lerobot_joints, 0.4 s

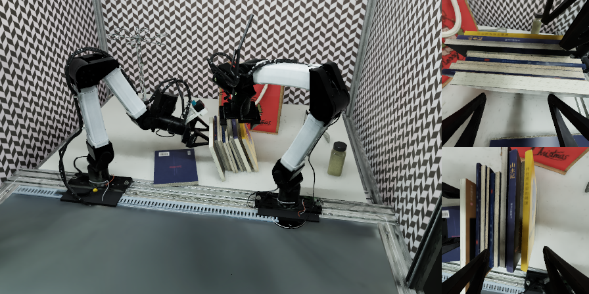R joints 57 69 60 -63 18 40, 176 -125 160, 41 8 -91, 23 -97 2, 82. L joints -44 87 24 39 30 13, 211 -15 98, 22 -91 -36, -97 -23 1, 93. Camera -891 -226 733, 84 13 -52, 15 -99 1
{"right_j1.pos": 56.7, "right_j2.pos": 68.5, "right_j3.pos": 59.6, "right_j4.pos": -63.2, "right_j5.pos": 17.5, "right_j6.pos": 40.4, "right_grip.pos": 87, "left_j1.pos": -44.4, "left_j2.pos": 87.3, "left_j3.pos": 24.5, "left_j4.pos": 38.7, "left_j5.pos": 29.8, "left_j6.pos": 13.3, "left_grip.pos": 100}

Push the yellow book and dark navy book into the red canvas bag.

{"right_j1.pos": 58.5, "right_j2.pos": 67.6, "right_j3.pos": 59.6, "right_j4.pos": -61.0, "right_j5.pos": 21.7, "right_j6.pos": 43.3, "right_grip.pos": 88, "left_j1.pos": -44.4, "left_j2.pos": 87.3, "left_j3.pos": 24.5, "left_j4.pos": 38.7, "left_j5.pos": 29.8, "left_j6.pos": 13.3, "left_grip.pos": 100}
